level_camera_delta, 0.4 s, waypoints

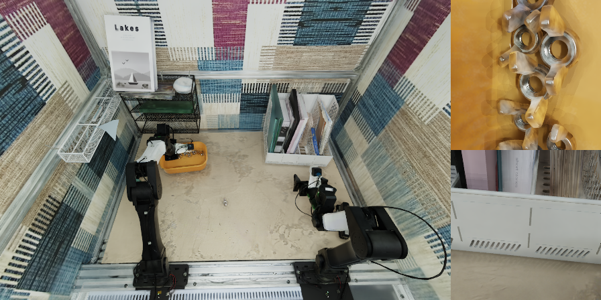R 371 806 479, 0 26 97, 100 -4 1, 89. L -263 857 657, 11 88 47, 14 45 -88, 23. Camera 904, 0 79 62, 100 0 0

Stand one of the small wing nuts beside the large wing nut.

R500500500 L498499496500500501501
